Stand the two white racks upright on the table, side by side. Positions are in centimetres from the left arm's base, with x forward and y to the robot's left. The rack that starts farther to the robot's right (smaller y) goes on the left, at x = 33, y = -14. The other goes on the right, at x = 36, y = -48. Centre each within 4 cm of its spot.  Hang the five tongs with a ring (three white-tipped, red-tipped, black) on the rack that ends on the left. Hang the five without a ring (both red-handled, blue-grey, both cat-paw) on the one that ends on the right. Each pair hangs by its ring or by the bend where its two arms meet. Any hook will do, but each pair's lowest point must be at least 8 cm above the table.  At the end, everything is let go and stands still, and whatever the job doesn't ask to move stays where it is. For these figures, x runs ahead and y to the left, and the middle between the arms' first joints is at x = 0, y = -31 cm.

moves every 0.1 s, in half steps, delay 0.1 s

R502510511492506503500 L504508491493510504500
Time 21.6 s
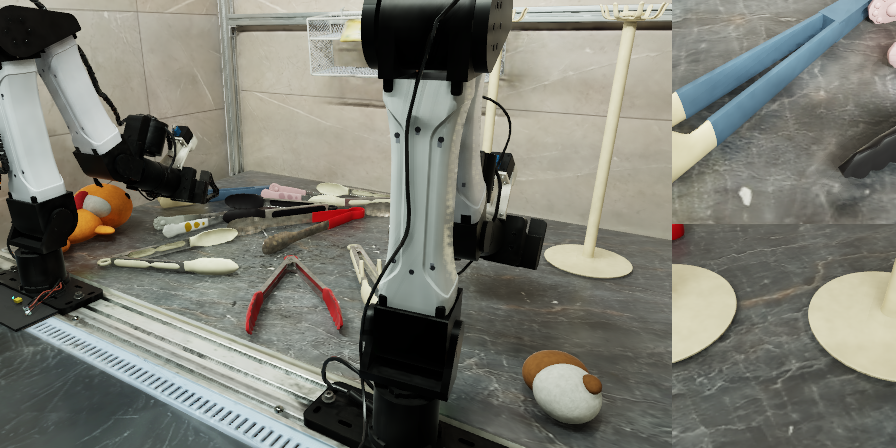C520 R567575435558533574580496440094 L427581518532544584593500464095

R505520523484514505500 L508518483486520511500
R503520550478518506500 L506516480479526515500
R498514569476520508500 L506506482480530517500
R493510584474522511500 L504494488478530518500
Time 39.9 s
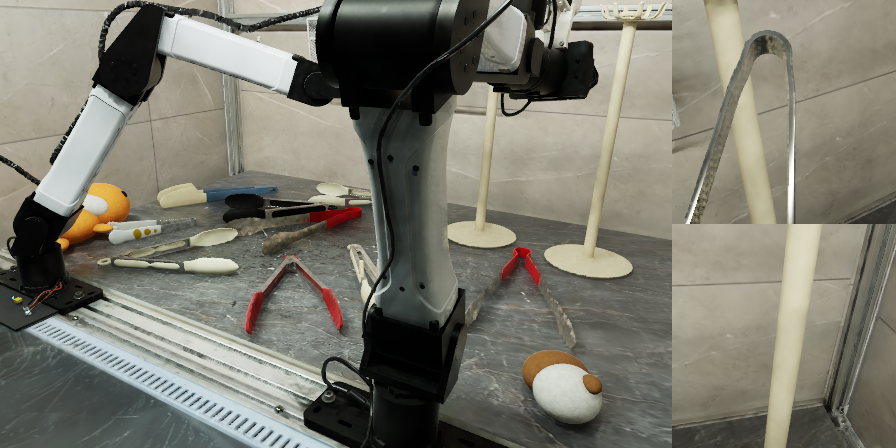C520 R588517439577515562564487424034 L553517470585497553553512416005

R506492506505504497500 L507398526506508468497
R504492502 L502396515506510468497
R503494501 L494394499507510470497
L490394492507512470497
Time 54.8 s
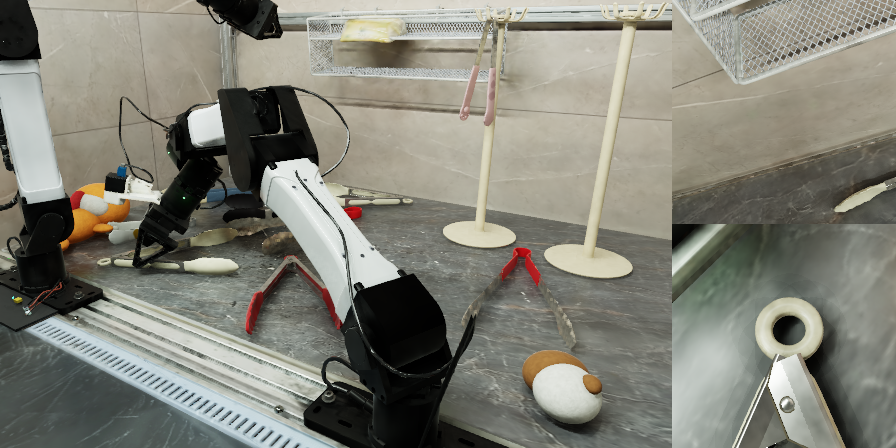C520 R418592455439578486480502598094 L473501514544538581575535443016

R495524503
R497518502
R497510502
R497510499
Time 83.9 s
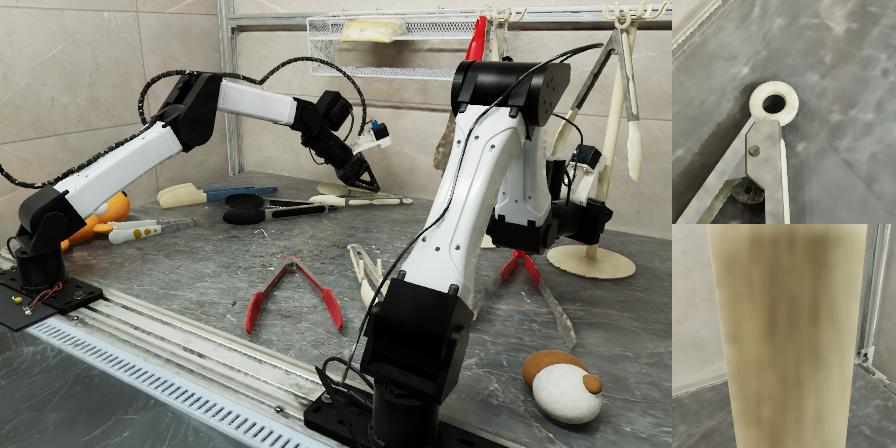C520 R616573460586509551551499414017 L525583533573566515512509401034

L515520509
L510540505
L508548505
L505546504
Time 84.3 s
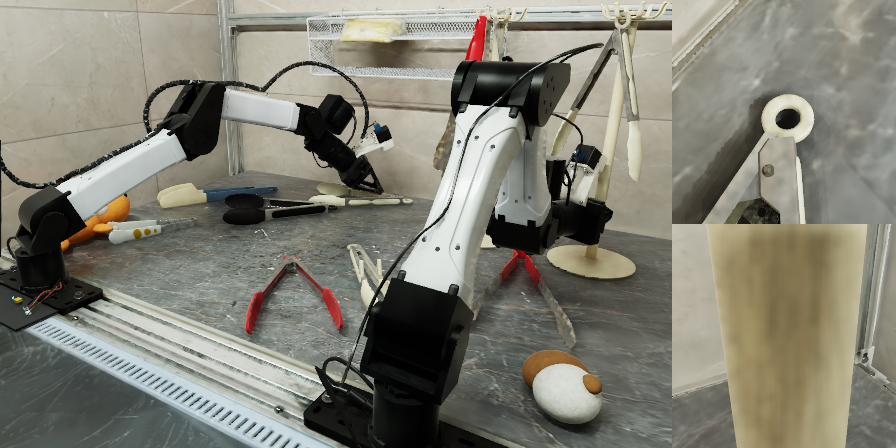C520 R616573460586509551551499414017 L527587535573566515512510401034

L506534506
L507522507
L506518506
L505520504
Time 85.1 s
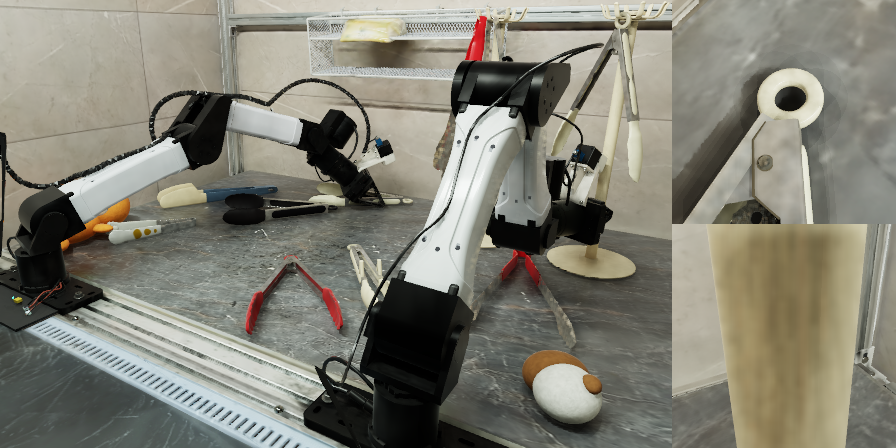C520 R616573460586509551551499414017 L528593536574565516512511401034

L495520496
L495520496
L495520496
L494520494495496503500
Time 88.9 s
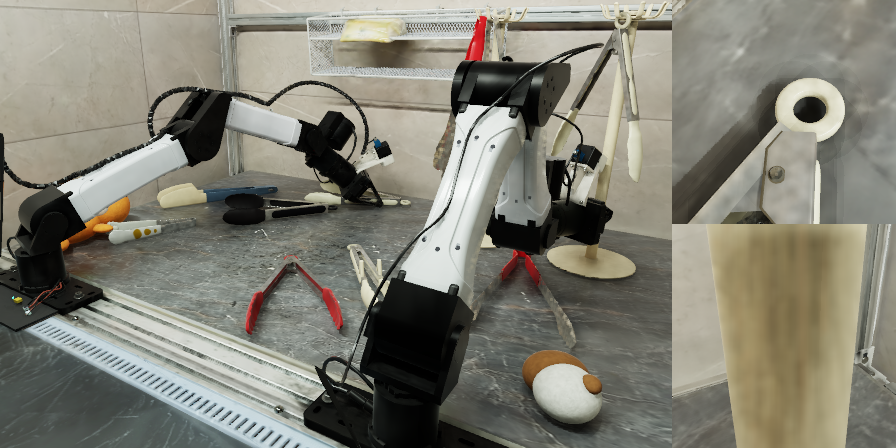C520 R616573460586509551551498414017 L524593535575565512508508401014

R495238491579500449490 L403372515513526471490
R493220493582500449490 L387354507514524465490
R490202492583498451490 L384336499516520462490
R487186494581498452490 L391316487520514457490
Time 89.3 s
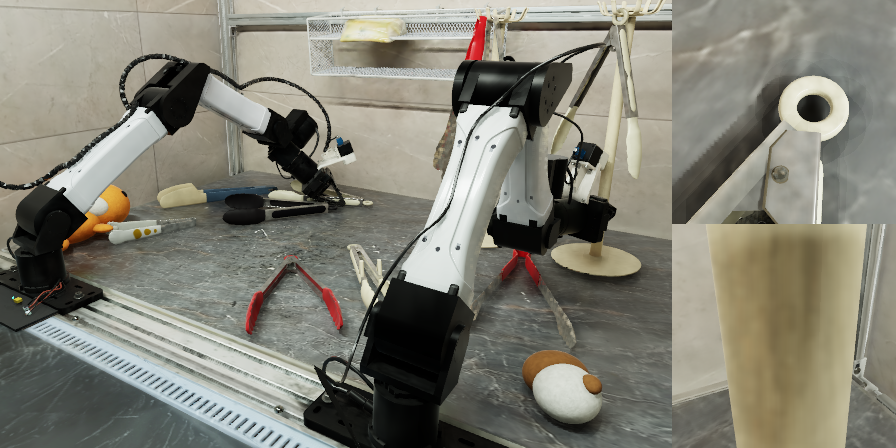C520 R617570459586506550550497413017 L498593535573569502504499400014

R485176495578496454490 L403296480525510454490
R482170490574496456490 L411280475528500454490
R479172489569494460490 L417272476534492456490
R467168481567492461490 L418272473535478462490
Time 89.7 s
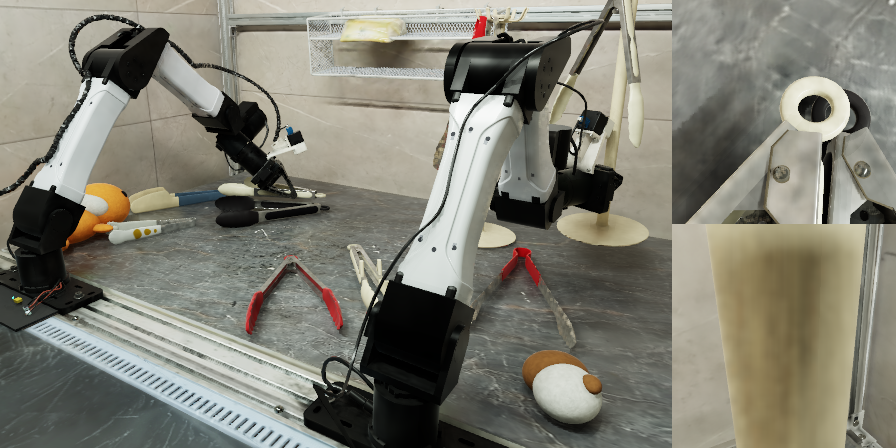C520 R617553459587500550550500413017 L473583526574568502511491401014

R454166472566488462490 L418276473536468466490
R431178453565484460490 L418280473537452472490
R413192439565480457490 L413288474537440477490
R387230429564474458490 L413294469541428475490
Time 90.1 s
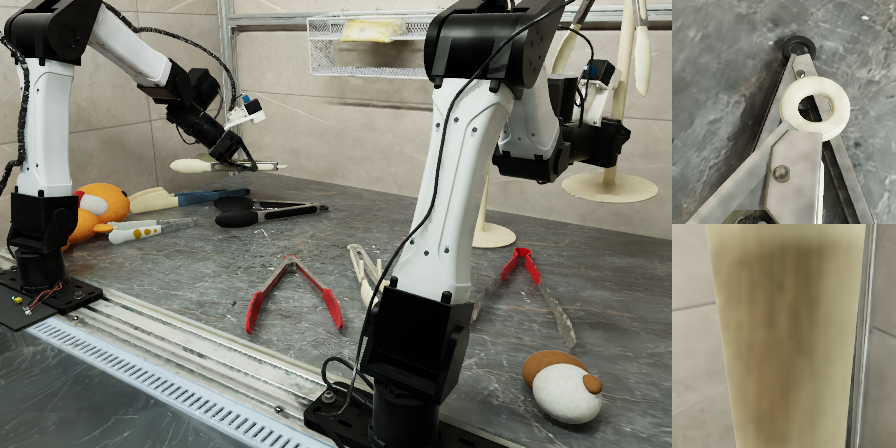C520 R613532455586495551552502414017 L454564516571567521533494406014

R372272426560470460490 L412298468544420473490
R366314435554470466490 L422304469548420468490
R360336448552468470490 L431306472554424462490
R352342462553464472490 L451314474555436456490
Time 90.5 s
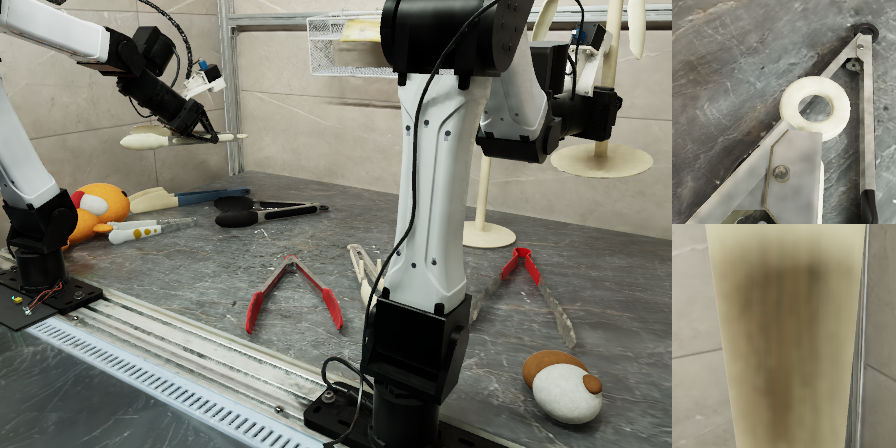C520 R600526444581492558558502418017 L438548506556564553566505425014

R351340468557464474490 L458322474557446451490
R354336470560464475490 L470330478556458449490
R359338470562466478490 L479336478556466449490
R360342471561466481490 L493344481554478450490
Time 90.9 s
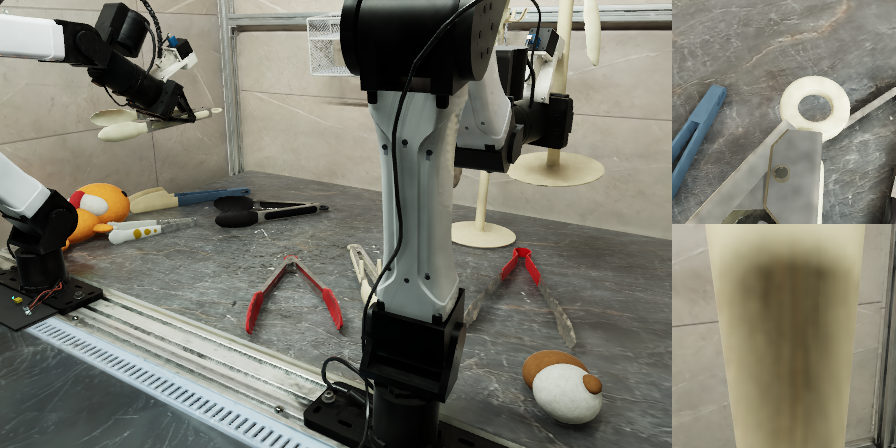C520 R580527442572494569569501428017 L431538499545552572581509442014

R362346470562464485490 L502350480550488452490
R364348474563462487490 L506362491545492455490
R367350474563462492490 L511366498545496458490
R366350482564458493490 L512374504541500460490
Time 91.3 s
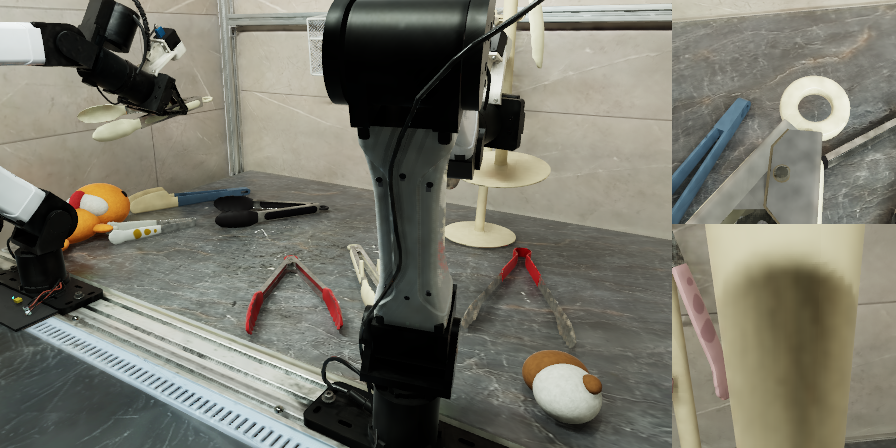C520 R557527442557493582582502443017 L429535496542547578585510448014

R366350484562456494490 L514374503541502460490
R369346490563452496490 L515370502541504460490
R366342493564448498490 L517370501541504460490
R367334502564444498490 L517376504540504461490
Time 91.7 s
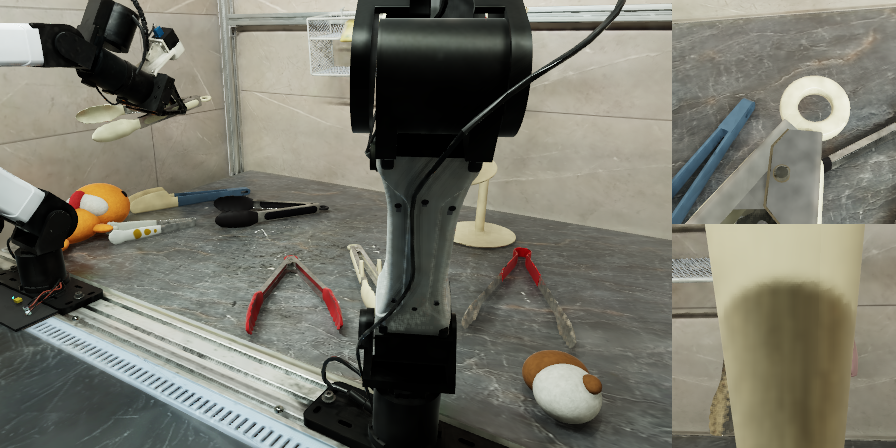C520 R538527445538492592593501462017 L429532495543542580586508449014

R367330505564440498490 L519390507536504466490
R368324511564440498490 L518410510529504475490
R369318520566438499490 L516426511525504480490
R368306526568438500490 L512436509521502485490
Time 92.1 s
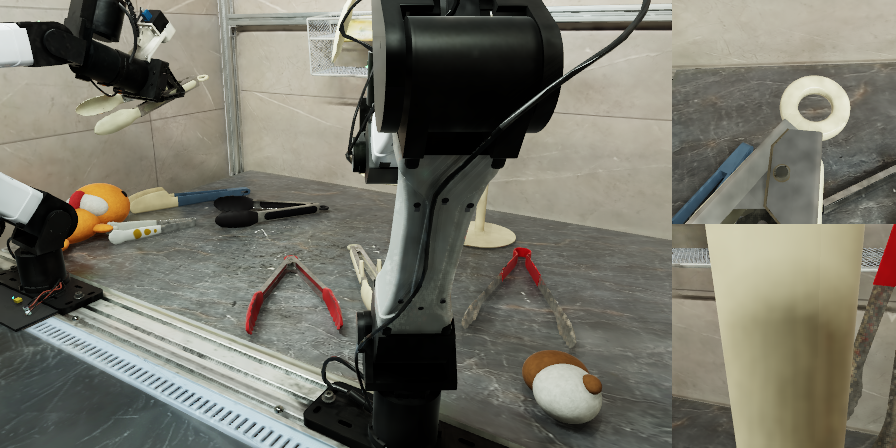C520 R523530449516495599599499484017 L430526495546534582586505449014

R368288526574438501490 L510446508518502487490
R367276524578438504490 L507458507514500489490
R368272523580438504490 L503472505510500494490
R370274522579438505490 L502486503505500497490
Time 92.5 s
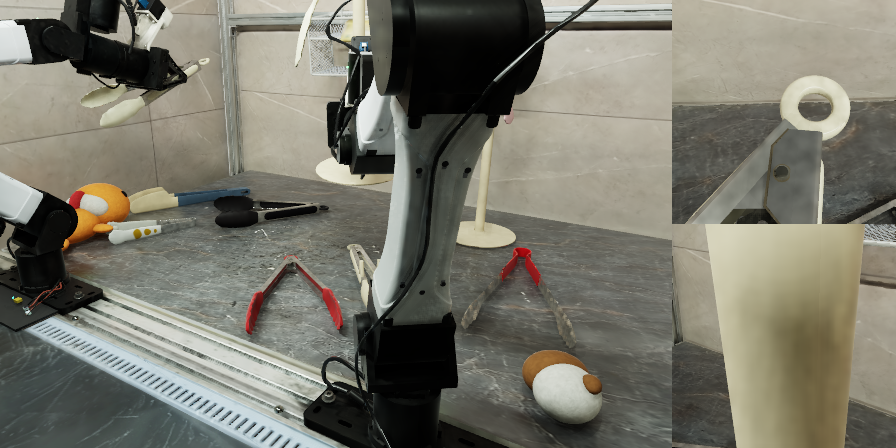C520 R506531460489499599599497511017 L431520496549525584586504449014

R372278521577438506490 L501496502
R372284521577440506490 L500500500
R371288519576440509490
R372294518575442510490
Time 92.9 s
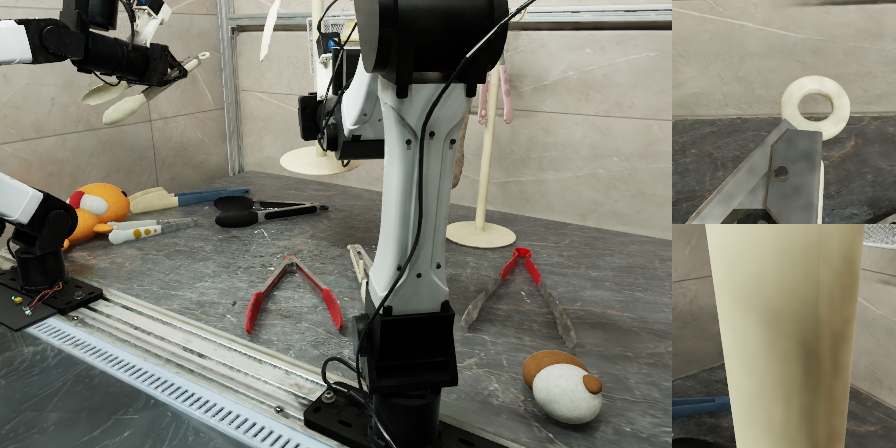C520 R490530470465498594593495535017 L431519496549524584586504449014

R374296517575442510490
R380304515576446512490
R386312514576448512490
R401334507575456515490
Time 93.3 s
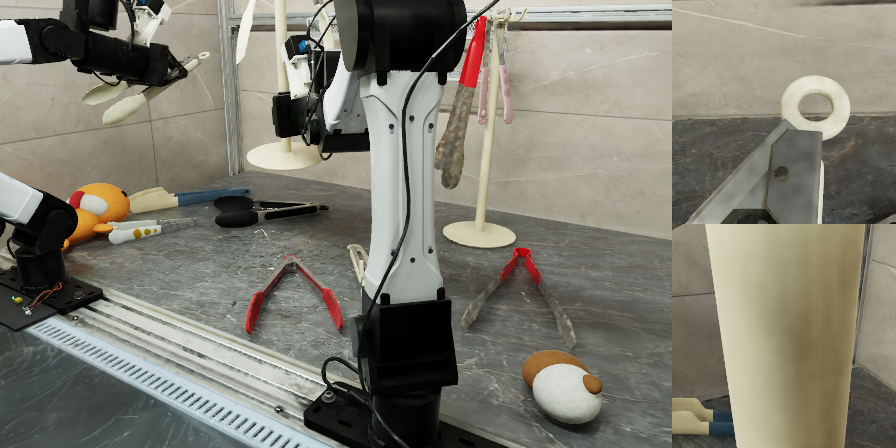C520 R473531480444497583583492556017 L431518496549524584586504449014

R414352502572462517490
R436370492571472520490
R450382488568478522490
R463380483568484522490
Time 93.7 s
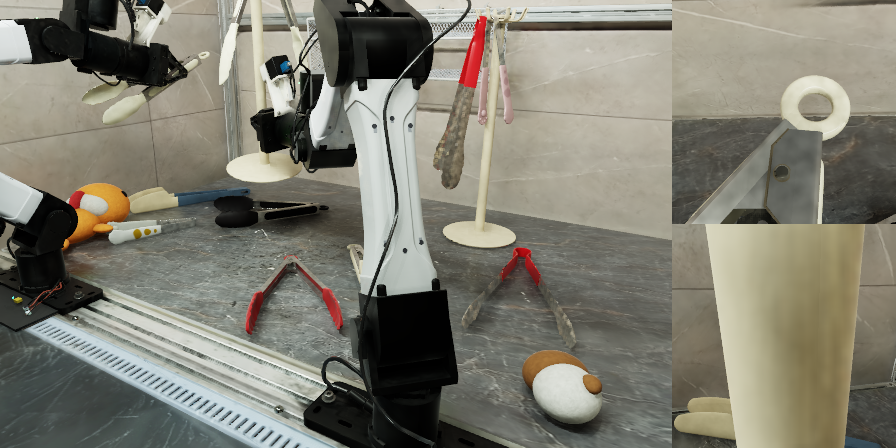C520 R465542486435497576575491565017 L431518496549524584586504449014

R471374480569486523490
R474364476569488523490
R474360474570488525490
R476360473567488524490
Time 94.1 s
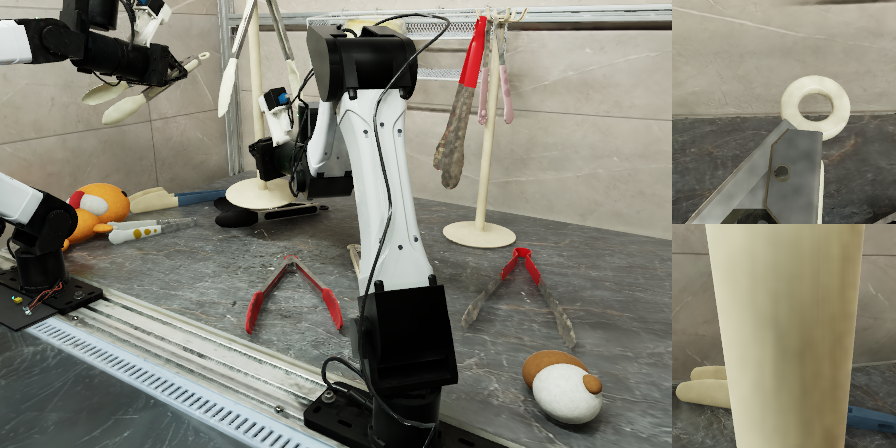C520 R464552488434497575575491566017 L431519496549524584586504449014

R476366473564488524490
R476372473559488522490
R476374473556488522490
R477374474552490519490
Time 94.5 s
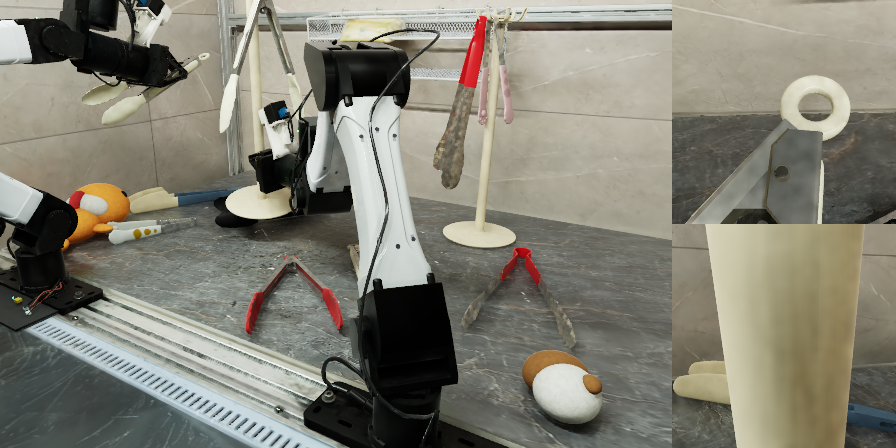C520 R463557488433495574574490566017 L431519496549524584586504449014

R478372476548490520490
R479376478545490519490
R477382479542490519490
R477396481537490517490
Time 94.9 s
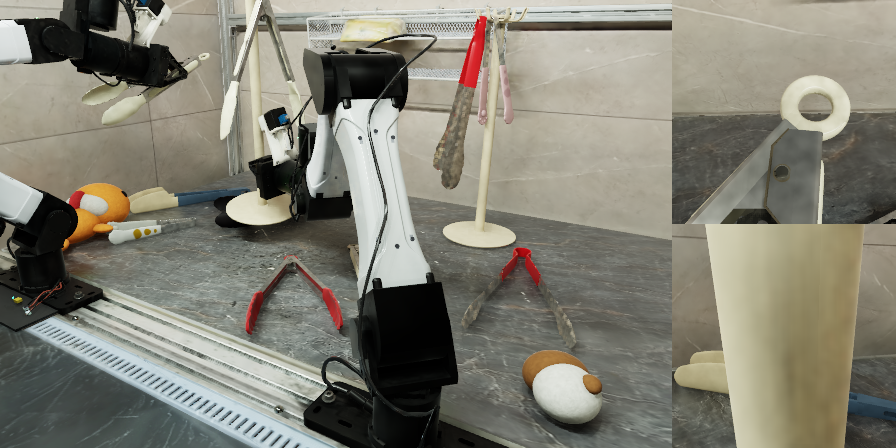C520 R463559488433496574574490567017 L431519496549524584586504449014

R476410484531492516490
R475430487525492513490
R476448491517492513490
R476478491506492510490
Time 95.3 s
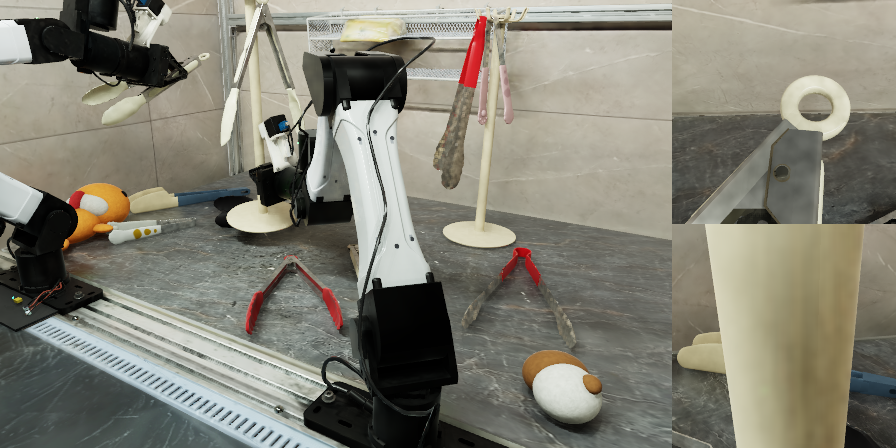C520 R463565488433502574574493567017 L431519496549524584586504449014

R474500492498492508490
R476508491495494508490
R475508494495494508490
R475504494497494507490
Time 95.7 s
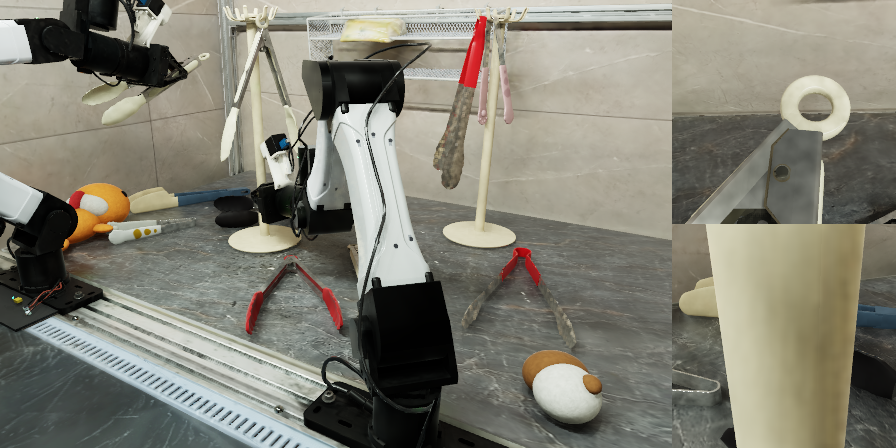C520 R464573487433511574574499567017 L431519496549524584586504449014

R475502494497494507490
R475502494497494507490
R475502494497492507490
R474502492497492507490
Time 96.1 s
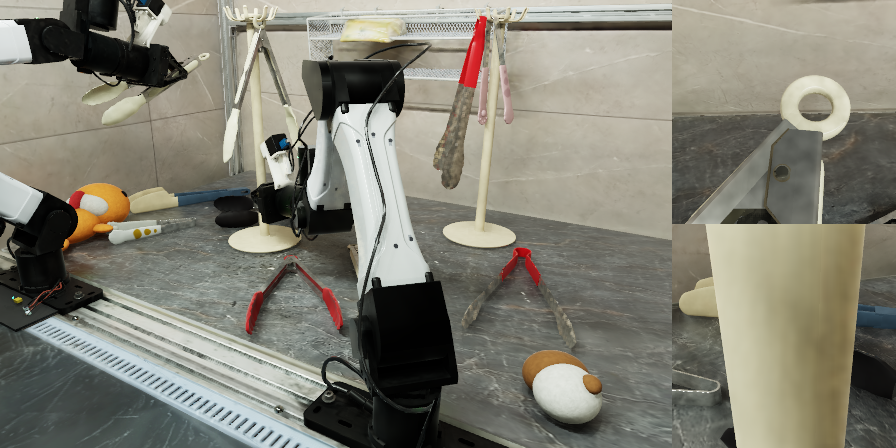C520 R464573487433511574574499567017 L431519496549524584586504449014

R475502494497494507490
R475502494497494507490
R478500495499494506490
R481500495498494504490
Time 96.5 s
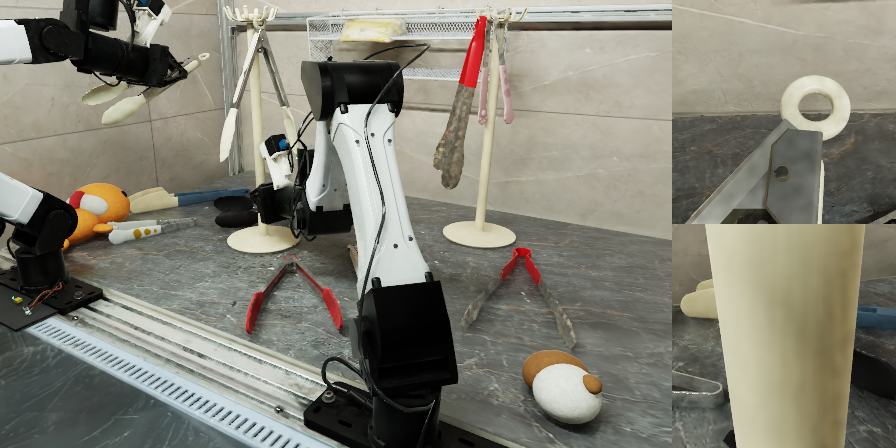C520 R463573486433510574574500567017 L431519496549524584586504449014

R486500497498496504490
R493500497
hold
hold
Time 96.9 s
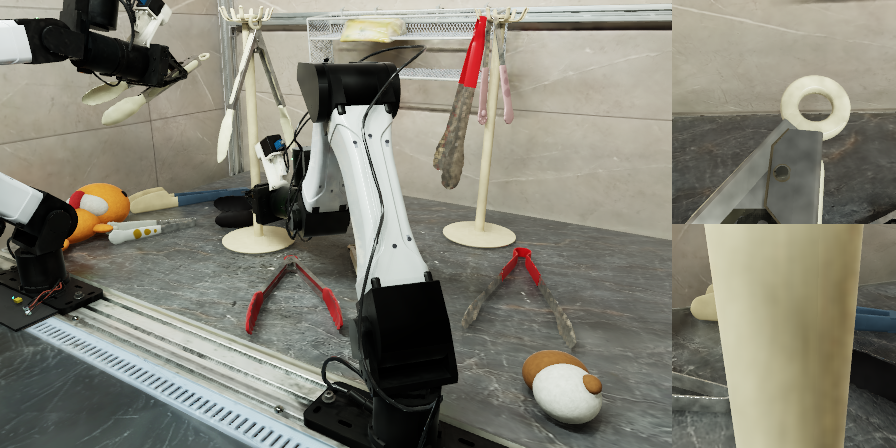C520 R461573486432510573573500568017 L431519496549524584586504449014

hold
hold
R499500498498498501537 L486484492507490493490
R500500500498498501537 L476470484515482486490
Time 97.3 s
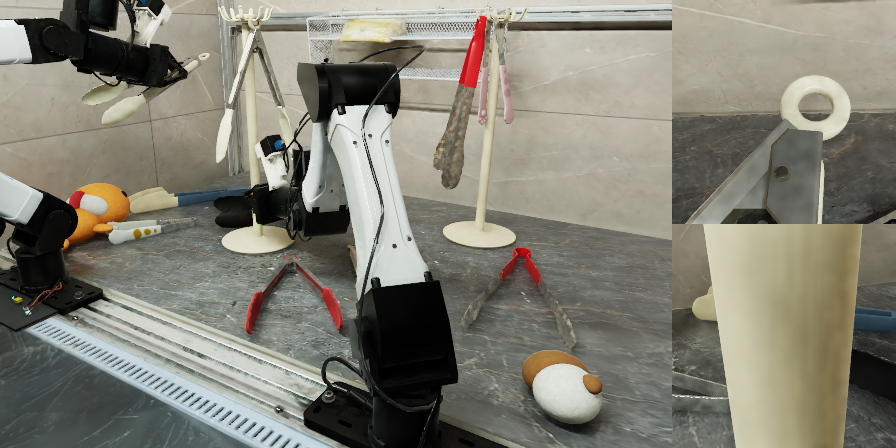C520 R461573486431509572572501569025 L431519496549524584586504449014

R501502502500500500527 L467456466523480476490
R509506504 L461448456529476470490
R513510506501506494500 L466440453532478464490
R512510504501506494500 L473426453533478458490
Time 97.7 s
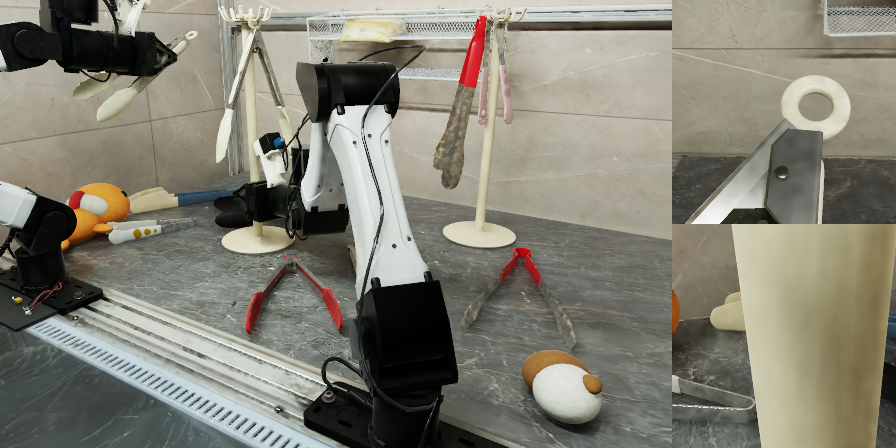C520 R459572485429508570571503571053 L429508486548503588588500452014

R524506490502504496500 L486430462526478458490
R537500472504502495500 L493430466520480457490
R560508449497502495500 L503454467511486465490
R579502437494506494500 L514480465505492474490
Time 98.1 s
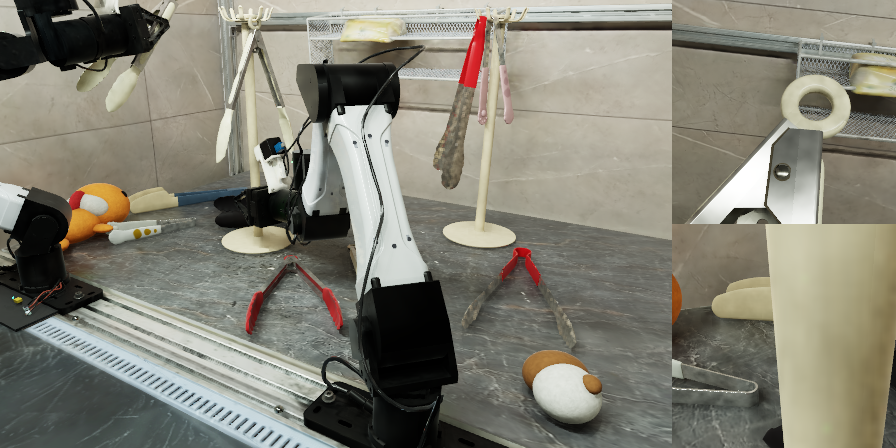C520 R462578481430512570571504570053 L431495477546481586586485451014

R594482439483514492500 L527508464498500485490
R597472444474522488500 L535522462495504491490
R583476456463526483500 L538530462493506497490
R574496459454528479500 L541536463494510501490
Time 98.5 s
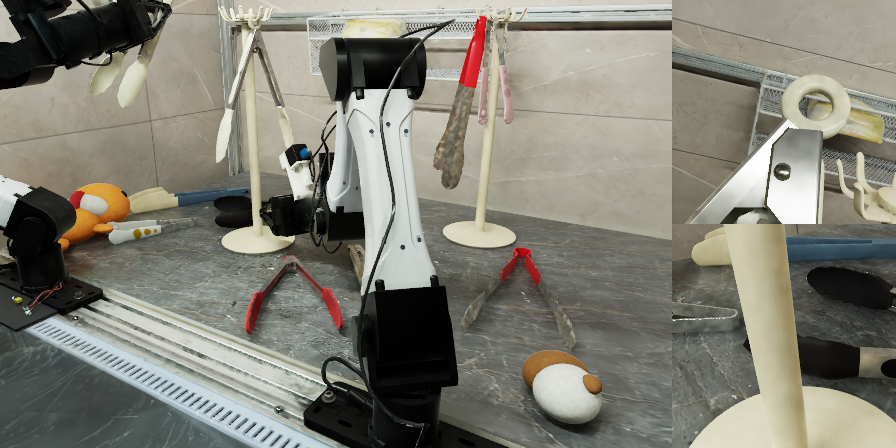C520 R476574472437523574577509563053 L436493469550477583580474445014

R567520456445530475500 L544538468497508507490
R570540445438530472500 L547540473499508510490
R577544438436530469500 L546542483501504516490
R582536435439530467500 L545542489503504520490
